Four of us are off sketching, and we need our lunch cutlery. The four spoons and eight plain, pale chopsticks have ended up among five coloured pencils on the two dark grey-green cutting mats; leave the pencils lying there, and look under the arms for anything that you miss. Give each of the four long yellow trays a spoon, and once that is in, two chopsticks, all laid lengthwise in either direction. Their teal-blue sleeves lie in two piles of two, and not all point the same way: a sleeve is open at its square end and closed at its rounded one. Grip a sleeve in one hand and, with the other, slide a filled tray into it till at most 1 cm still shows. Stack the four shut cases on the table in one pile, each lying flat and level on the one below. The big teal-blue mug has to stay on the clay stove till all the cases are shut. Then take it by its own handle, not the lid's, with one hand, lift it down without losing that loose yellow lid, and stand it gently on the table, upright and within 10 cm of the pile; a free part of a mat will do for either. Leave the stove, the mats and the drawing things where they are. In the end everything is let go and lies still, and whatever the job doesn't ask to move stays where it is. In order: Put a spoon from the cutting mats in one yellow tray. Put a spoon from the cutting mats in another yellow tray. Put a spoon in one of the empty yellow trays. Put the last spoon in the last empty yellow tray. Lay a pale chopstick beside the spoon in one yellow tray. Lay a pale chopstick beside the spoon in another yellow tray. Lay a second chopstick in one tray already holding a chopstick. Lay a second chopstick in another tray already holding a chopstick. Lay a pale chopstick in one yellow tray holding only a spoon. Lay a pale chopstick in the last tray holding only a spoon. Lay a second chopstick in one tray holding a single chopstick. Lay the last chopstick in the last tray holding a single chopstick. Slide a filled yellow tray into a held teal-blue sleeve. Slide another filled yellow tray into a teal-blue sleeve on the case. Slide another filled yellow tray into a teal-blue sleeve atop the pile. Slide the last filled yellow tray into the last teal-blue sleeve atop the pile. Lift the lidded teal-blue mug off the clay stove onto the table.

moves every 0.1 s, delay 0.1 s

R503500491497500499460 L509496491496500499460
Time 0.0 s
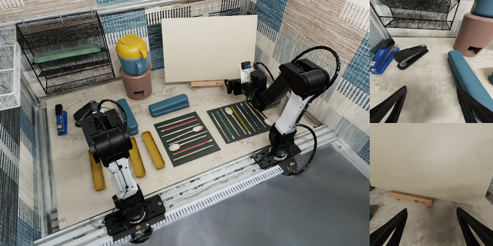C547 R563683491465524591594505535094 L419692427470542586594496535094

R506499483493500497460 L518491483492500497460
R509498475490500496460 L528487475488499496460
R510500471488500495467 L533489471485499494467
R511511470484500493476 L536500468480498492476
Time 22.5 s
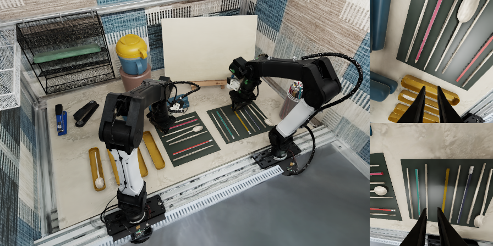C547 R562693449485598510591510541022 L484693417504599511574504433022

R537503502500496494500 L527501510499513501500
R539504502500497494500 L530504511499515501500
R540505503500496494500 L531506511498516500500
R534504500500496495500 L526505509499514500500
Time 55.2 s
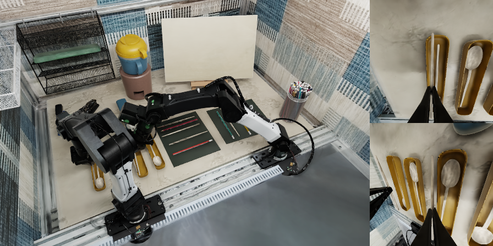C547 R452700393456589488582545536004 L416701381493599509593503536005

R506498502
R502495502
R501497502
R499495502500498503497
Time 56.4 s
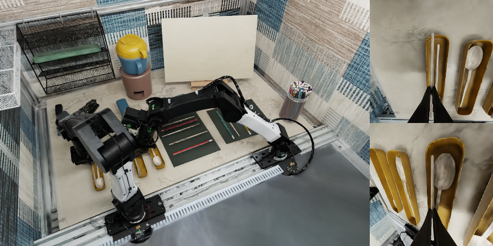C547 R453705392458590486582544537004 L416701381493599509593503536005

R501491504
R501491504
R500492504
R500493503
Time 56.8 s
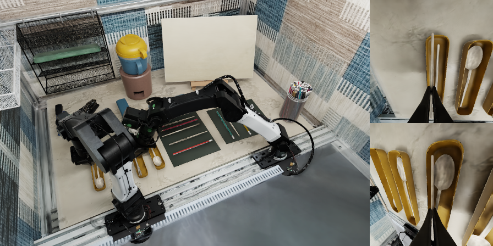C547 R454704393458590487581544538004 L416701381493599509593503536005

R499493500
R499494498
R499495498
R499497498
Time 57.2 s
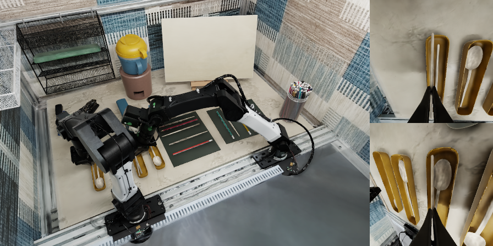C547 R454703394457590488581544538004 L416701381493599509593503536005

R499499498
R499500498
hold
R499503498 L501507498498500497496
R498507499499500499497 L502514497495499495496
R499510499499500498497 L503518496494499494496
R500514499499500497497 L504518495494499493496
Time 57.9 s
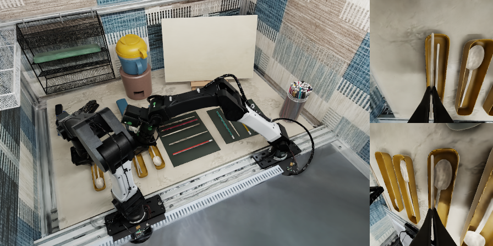C547 R454703394457590488581544538004 L417703381496600506593501536005

R500515498499500497497 L502512497496500496496
R499516498499500497497 L501507498497500497496
R499516498499500497514 L500505499498500498514
R499516498499500497509 L500504499499500498508
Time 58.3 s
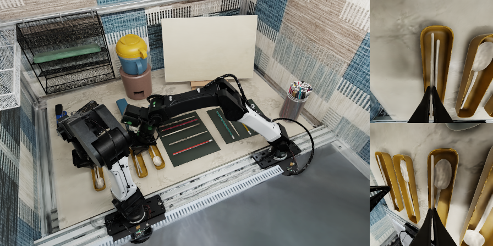C547 R454702394457590488581544538006 L417706380499600503593500536006

R500517498499500497506 L500503499499500499506
R501519498499500497500 L500503499
R501519499499500497500 L500503499
R501518499499500497500 L500503499
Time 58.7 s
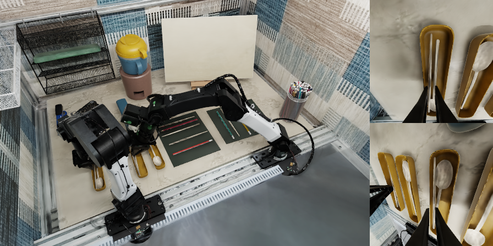C547 R454702394457590488581544538013 L417706380499600503593499536013

R500517499 L500503499
R499495499499500500500 L499484500503500503500
R498471499499500504500 L499466501507500507500
R502454502500500506500 L511460507508505508500
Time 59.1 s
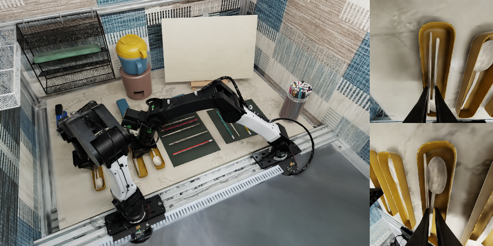C547 R454706394460591487582542538013 L418705380499600503593500536013

R507446504500501506500 L522461514508511508500
R509445505501501505500 L524473514505512505500
R521451511501501504510 L530484514503514503510
R533463517502501501510 L531489514502514502510
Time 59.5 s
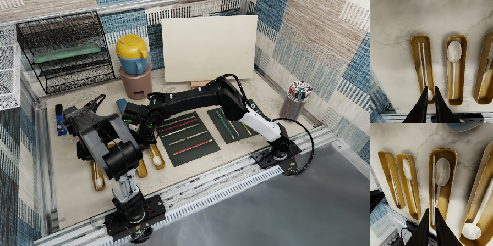C547 R455697394457590487581544538016 L424696383494599510597503525016

R533475518502501499506 L527491512502512502506
R532478520503500500500 L527493511501512502500
R534481520504499500500 L526496509500511502500
R538483519504499499500 L527496509500511502500
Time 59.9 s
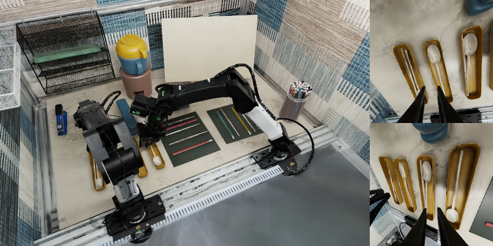C547 R467696400463592489585539536022 L433694388495599512600503509022

R538480521505499500500 L527496510501512502500
R537478523505499501500 L526495509501511502500
R540481524506498501500 L526495510501511502500
R540483525506499500500 L527495511501511502500
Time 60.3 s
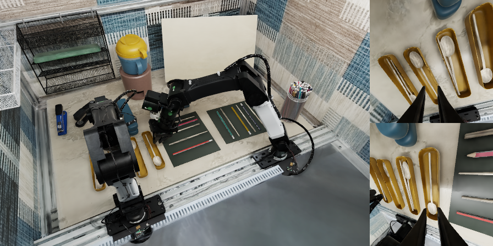C547 R479695406467594490587534536022 L443694392498599512600503494022

R541485526506499500500 L526495512501512502500
R540486525506498499500 L526495514502512502500
R542487525507498499500 L526494516502512502500
R543487524507498498500 L527494518502513502500
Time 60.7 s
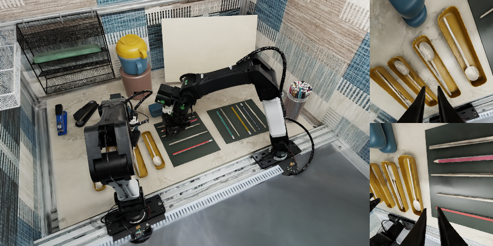C547 R491694413470595493588530536022 L452695394500599511598503479022

R545489523507498497500 L528493520502513502500
R546490523506498497500 L530493520502514502500
R548491524506498496500 L531493521502514502500
R549492523506498495500 L532493521503515502500
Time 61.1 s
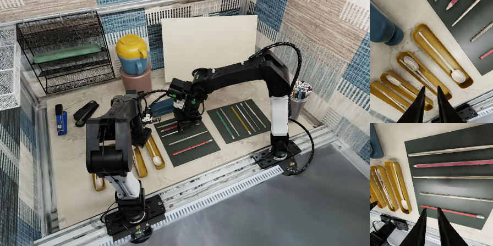C547 R504693420473596496589526537022 L463694399501599510593502463022

R549493523506498495500 L533494521503515502500
R549494521506498495500 L534494521503516502500
R550495521506497495500 L534494523503516501500
R550494521506497494500 L535494523503517501500
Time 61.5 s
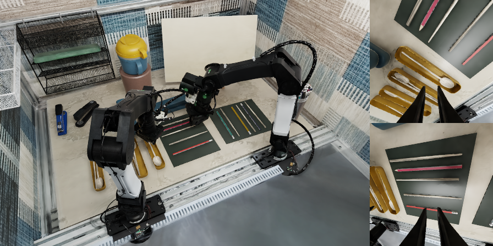C547 R516693428477597500591521536022 L474694404503600509585502448022

R550495521506497494500 L535494523503518501500
R550495520506497494500 L536494522503519501500
R551497519506497493500 L537494521503519501500
R550498519506496493500 L537495520502519501500
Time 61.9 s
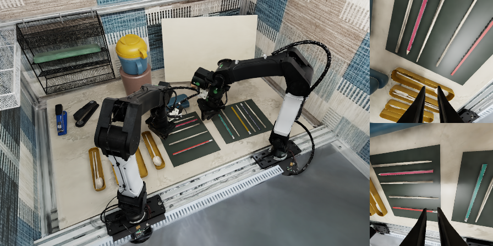C547 R529692435482598503592516536022 L485694410504600509575503433022

R550499518506496493500 L537495519502519501500
R549504517505496493500 L539499519501520500500
R548507516505496493500 L540502518501521500500
R541507513504496494500 L536503516501520500500
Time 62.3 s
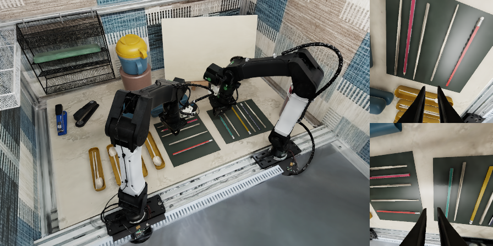C547 R543694442487599506593510535022 L497695417505600508561503421022

R533510510504496495500 L532506512501517500500
R524510507504495497500 L527507510501514499500
R520511505504496498500 L523508509501512499500
R514506504504496499500 L519506508501510498500
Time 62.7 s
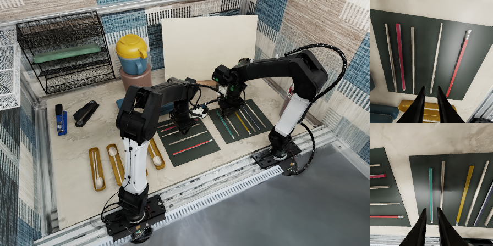C547 R551699444492600506593505536022 L504699419505600506549502413022

R510505504505497500500 L516505508502507498500
R507504503505497500500 L513505507503506498500
R507505502504498500500 L512505506503505498500
R507505502503498500500 L512506505502505498500
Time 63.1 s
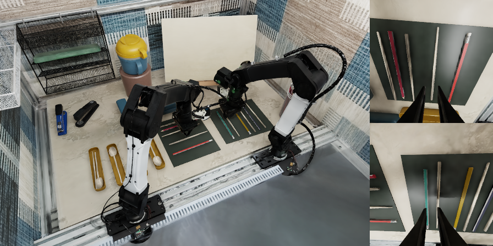C547 R552702445492599507592505538022 L506701421506600506546503411022

R506505502503499500500 L511508503502504498500
R507506501503499499500 L510510502501504498500
R507507500 L510510501501504498500
R507506499 L509508500500504499500
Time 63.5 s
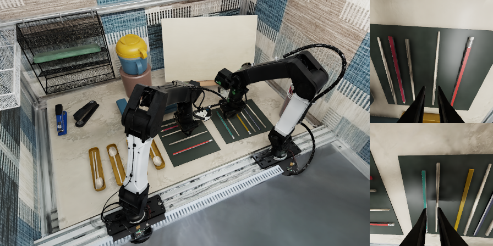C547 R553703446491599509592505538022 L507703422506600507545503411022

R507504499 L508506499500503499500
R507502499 L507504499500503499500
R507502499 L507502499501503499500
R507502498 L507502499501503499500
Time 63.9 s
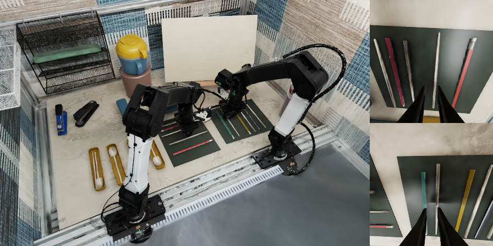C547 R552704446490599509592505538022 L507704422506600507544503410022

R507502498 L506502498
R507501498 L505502498
R504499499 L503501499
R502498500
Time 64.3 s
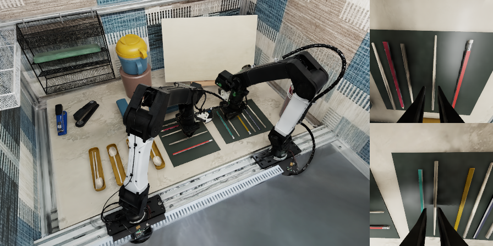C547 R554705446493599509592503539022 L508705422507599507542504409022

R501497500
R500497500
R500498500
hold
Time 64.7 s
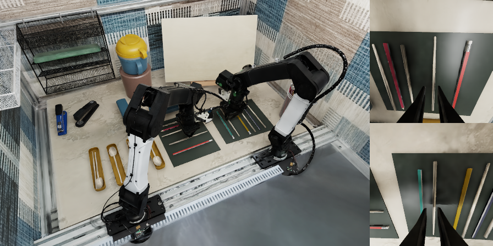C547 R554704446492599511592503539022 L508705422507599507542504409022

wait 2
R502506498497500498500 L499506499498500501500
R504512496495500496500 L499512497496500502500
R505515496495500495500 L499515497495500502500
R505516495494500494500 L499513497496500502500
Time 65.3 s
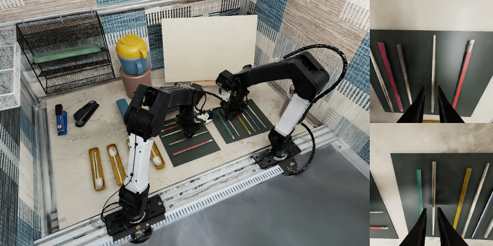C547 R555706446494599509592502539022 L508708421506600504542501409022

R504514495495500495500 L499508498
R503512496495500496500 L499504499498500501500
R503510496496500497500 L499505499
R502509497497500497500 L499507499
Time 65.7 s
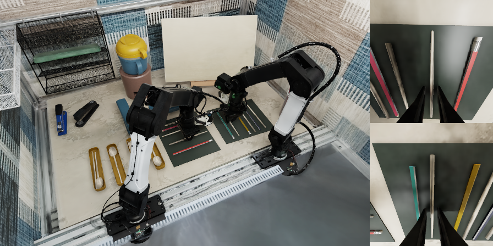C547 R556709445497600506592500538022 L508709420505600503542500409022

R501507497497500498478 L499506499498500501478
R501507497497500498478 L499506499498500501478
R501506497497500498492 L499507498498500501492
R501506497497500498500 L498507498
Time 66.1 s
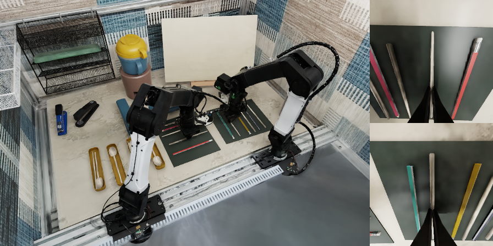C547 R556709445498600506592500538004 L508709421505600503542501409004

R501506497497500498500 L498506498
R501506497497500498500 L498506498
R500492497497500498497 L498491498
R500477497497500498497 L498474498
R491464492497500500497 L487462493498495501497
R480456489 L477452490500489500497
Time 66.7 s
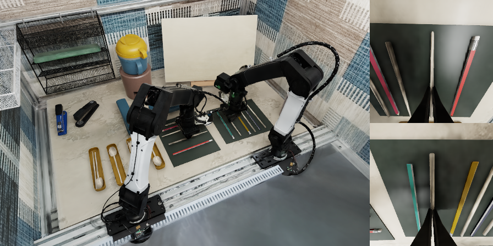C547 R556705445500600504592499538004 L508707420504600501542499409004

R470461482498500504497 L465457485501484500497
R464471476496500504497 L458462484502479500497
R468481475495502504497 L458473484502479500497
R466488476495503504497 L460483484502479501497
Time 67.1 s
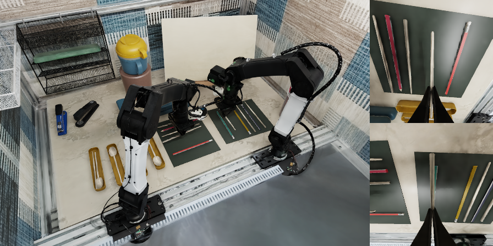C547 R547696442496600505591502541004 L500698416504600501552499415004

R462493476495503504497 L461487485502480501497
R459496477495503504497 L462487488504480500497
R456496477496503505497 L462486490505479500497
R455495478496504506497 L462487491506479500497
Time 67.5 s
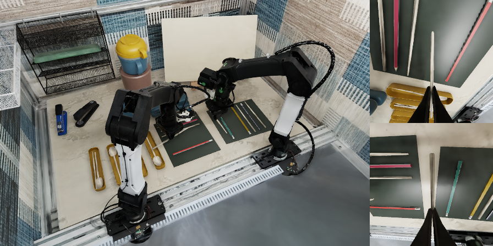C547 R535694434493600501591506542004 L487697409503600500568497427004

R455495479497503507497 L463488492506479501497
R453495479497503508497 L462489492506479501497
R451495479497503508497 L462490492506479501497
R452495479496503508497 L462490492506480502497
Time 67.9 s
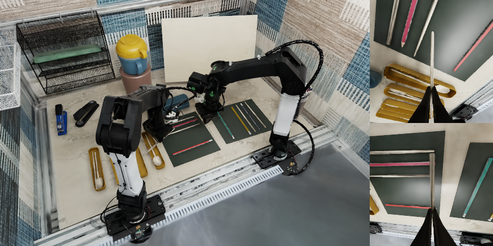C547 R525694429489599500590510542004 L478697405503600501579498439004

R451495479496503508497 L462490491506480502497
R451496478496503508497 L461490491506480502497
R452496478497502507497 L461491490506480502497
R451496477496502507497 L462491490506481503497
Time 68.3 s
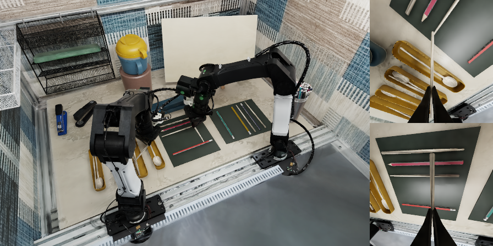C547 R510693422483599498590516541004 L465697401503600503591499458004

R451496476496502507497 L463491490505482503496
R453496477496502507497 L465491490505482503497
R453496476496502507497 L464492490505482503497
R452496475496501507497 L465492489504483503496
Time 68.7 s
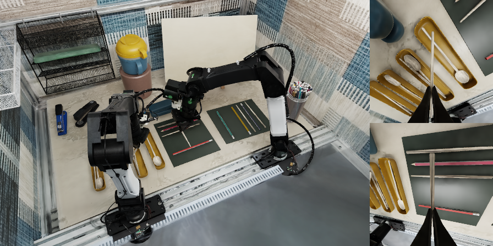C547 R497693416478598496589522540004 L455696397502600505596500474004

R453496476496501507497 L466492490504484503497
R453497475496501507497 L467492490504484503496
R453497474496501507497 L467493489504484503497
R454497474496501507497 L468493489504485503496
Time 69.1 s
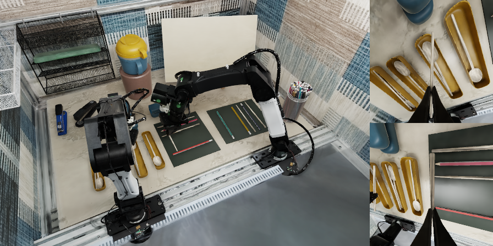C547 R484692411473596494587527540004 L446696393501600505600500490004

R454498473496501507497 L467493489504485503497
R454499473496501507497 L466493488504485504497
R458500476497501506497 L470493489504487504496
R459503475496500505497 L468493489504486504496
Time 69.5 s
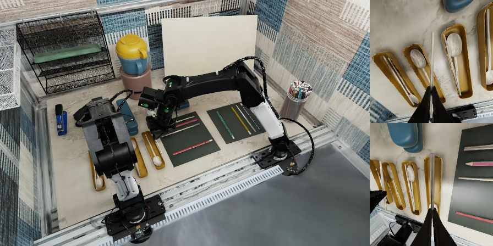C547 R471692405466594493585534540004 L436697389499600506600500507004

R461506475496500505497 L466494488504485504497
R467506478496500504497 L469494490504486503497
R475511479497500503497 L471496491504488503497
R480511482497500502497 L474498493503490503497
